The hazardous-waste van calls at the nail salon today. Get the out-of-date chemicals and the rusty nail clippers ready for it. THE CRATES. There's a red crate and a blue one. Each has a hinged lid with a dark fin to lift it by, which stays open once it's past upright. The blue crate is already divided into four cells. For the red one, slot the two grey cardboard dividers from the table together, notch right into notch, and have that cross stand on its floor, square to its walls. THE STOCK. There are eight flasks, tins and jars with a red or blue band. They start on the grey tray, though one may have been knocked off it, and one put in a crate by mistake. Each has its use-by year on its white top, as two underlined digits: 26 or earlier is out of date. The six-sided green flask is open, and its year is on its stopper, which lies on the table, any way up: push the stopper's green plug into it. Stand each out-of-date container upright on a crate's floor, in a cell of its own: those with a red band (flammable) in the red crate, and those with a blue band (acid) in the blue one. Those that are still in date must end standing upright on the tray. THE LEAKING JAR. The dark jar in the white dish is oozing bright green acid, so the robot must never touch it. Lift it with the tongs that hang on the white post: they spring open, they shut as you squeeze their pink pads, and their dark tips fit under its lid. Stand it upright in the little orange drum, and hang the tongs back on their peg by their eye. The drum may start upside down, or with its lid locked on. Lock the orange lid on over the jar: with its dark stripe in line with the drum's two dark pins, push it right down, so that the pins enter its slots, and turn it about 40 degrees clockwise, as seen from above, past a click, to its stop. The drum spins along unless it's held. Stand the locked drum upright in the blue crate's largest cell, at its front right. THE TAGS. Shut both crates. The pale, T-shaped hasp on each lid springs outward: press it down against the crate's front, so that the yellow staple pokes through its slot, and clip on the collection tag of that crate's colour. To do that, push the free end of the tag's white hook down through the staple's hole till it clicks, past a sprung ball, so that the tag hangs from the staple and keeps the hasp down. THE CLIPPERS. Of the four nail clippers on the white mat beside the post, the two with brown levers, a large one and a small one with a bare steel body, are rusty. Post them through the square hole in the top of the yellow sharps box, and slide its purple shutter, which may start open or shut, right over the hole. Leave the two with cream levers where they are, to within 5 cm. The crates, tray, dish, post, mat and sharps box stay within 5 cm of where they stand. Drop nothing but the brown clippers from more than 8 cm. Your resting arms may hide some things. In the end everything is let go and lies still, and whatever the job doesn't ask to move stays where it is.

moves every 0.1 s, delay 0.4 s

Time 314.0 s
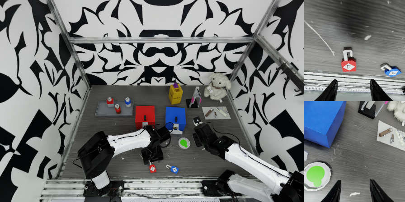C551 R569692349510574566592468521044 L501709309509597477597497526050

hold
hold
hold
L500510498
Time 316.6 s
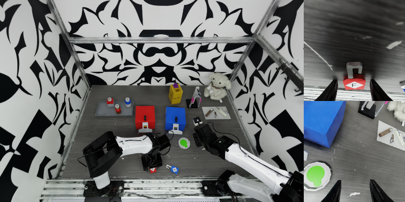C551 R569692349510574566592468521044 L500720305506597475597500525050

L500500500500500500492
L500500500500500500492
L500500500500500500492
L500500500500500500492
L500500500500500500492
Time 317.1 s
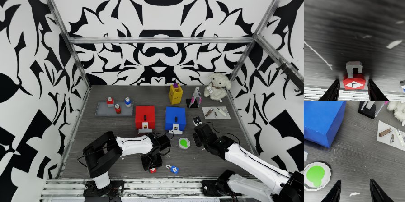C551 R569692349510574566592468521044 L500720304506597475597500525041

L500500500500500500492
L500500501500500500495
L500500500500500500495
L500500500500500500506
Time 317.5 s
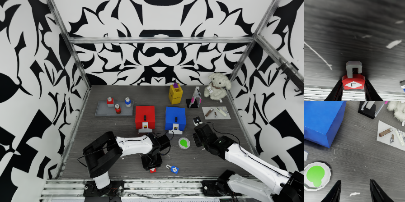C551 R569692349510574566592468521044 L500720304506597476597500525031

hold
hold
hold
L498483504504501501500
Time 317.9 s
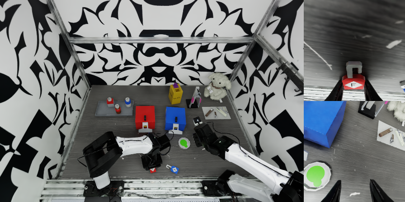C551 R569692349510574566592468521044 L500720304506597476597500525031

L497466509508501501500
L494463517515502502500
L492464524522502502500
L487472527526502504500
L485478528527502506500
L485480531528501506500
L484480532529501505500
L484480533529501505500
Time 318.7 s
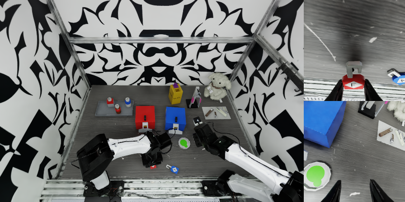C551 R569692349511574566592468521044 L500712309505599489597497523031

L485479534530501505500
L488478535531502504500
L488477535532502503500
L488476536532502503500
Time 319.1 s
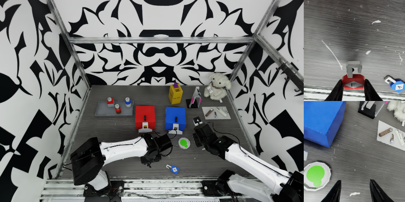C551 R569692349511574566592468521044 L496708316500599513598497519031

L489474537532502503500
L490474537532503503500
L491473536533503503500
L492471536533503503500
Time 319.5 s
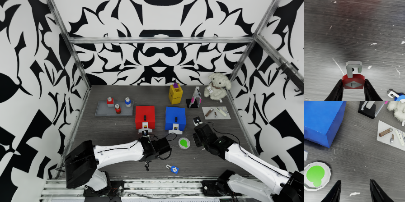C551 R569692349511574566592468521044 L492705324496593538599498516031

L493469536534503502500
L494467536534503502500
L493466536534502502500
L494464537534501501500
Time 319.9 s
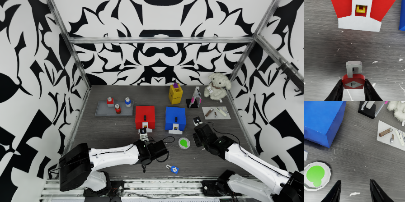C551 R569692349511574566592468521044 L488702332493580560599499513031

L494462537534501501500
L493468536534500500500
L495473534533500499500
L499484526526499498500
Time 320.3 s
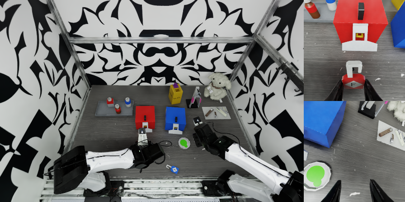C551 R569692349511574566592468521044 L486699340495561579600501506031

L503489520519499496500
L505489514515498494500
L503485511512498492500
L501488509509497493500
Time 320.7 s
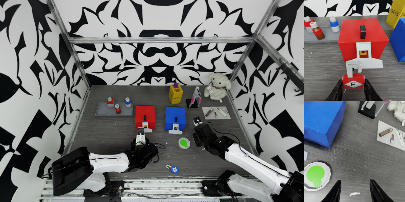C551 R569692349511574566592468521044 L482699348495539592600505503031

L499491507507497494500
L498495506506497496500
L496498505505497497500
L497498505504496497500
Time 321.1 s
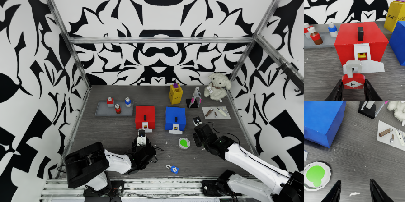C551 R569692349511574566592468521044 L484701350497531595600505501031

L497497505504496496500
L497497505504496496500
L497494505505497496500
L497492505505497496500
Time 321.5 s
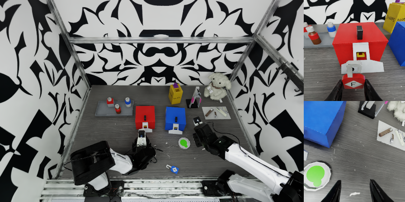C551 R569692349511574566592468521044 L484703351498529596600504501031

L496490505504497496500
L497489505504496496500
L496490505504497497500
L496490505504497497500
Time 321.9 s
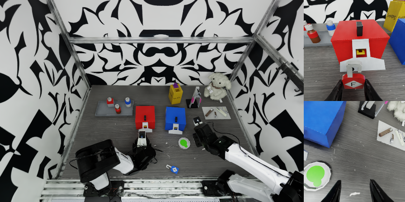C551 R569692349511574566592468521044 L484705351498529596600504501031

L497491504503497497500
L498494502502498499500
L499496501
L500497501
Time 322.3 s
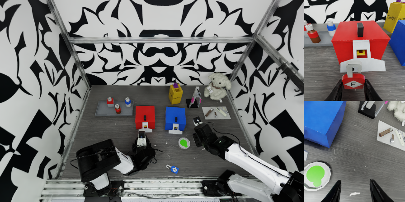C551 R569692349511574566592468521044 L484704351498528596600502502031

L501497500
L501498500
L501498500
hold
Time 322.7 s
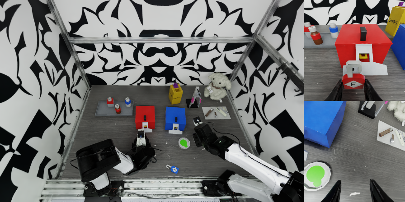C551 R569692349511574566592468521044 L483703352496526597600502504031

hold
hold
hold
L502503507502501499500
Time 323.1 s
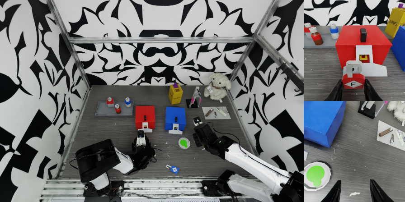C551 R569692349511574566592468521044 L483702352496525597600501504031

L502506514503501497500
L502512518503501497500
L504516518502503498500
L507513517502504497500
L509510517502504497500
L510504513502504496500
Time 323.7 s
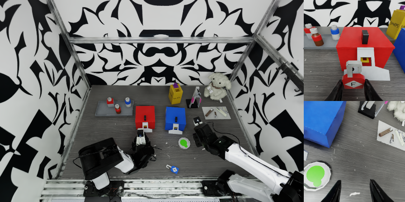C551 R569692349511574566592468521044 L482703354494524597600501506031

L510501513501504496500
L508501512501504497500
L507503512500504498500
L506504511500504499500
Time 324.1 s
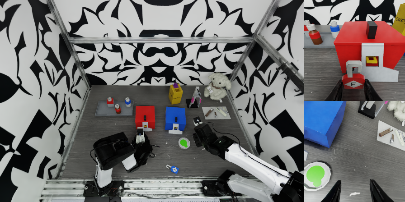C551 R569692349511574566592468521044 L481708359493523597600502507031

L507504510500504499500
L507503510500503499500
L507503509499503499500
L506503506499503499500
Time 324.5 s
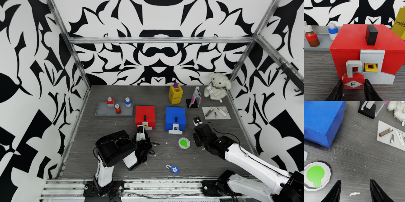C551 R569692349511574566592468521044 L482708363494522597600499506031

L505505503499503500500
L505506501499503500500
L505506501499503500500
L505505501499503500500
